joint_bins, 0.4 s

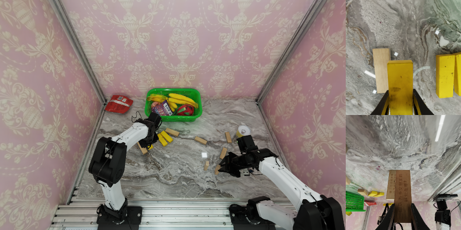R joints 12 65 39 -48 -32 116, 191 -176 101, 10 56 -83, -98 18 0, 24. L joints -21 105 73 -49 -12 -52, 353 204 64, 22 14 -96, 52 -85 -1, 29. Camera -109 58 897, 62 0 -78, 0 -100 0

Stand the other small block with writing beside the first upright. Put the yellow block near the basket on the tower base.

128 128 128 128 128 128 0 128 128 128 128 128 128 0
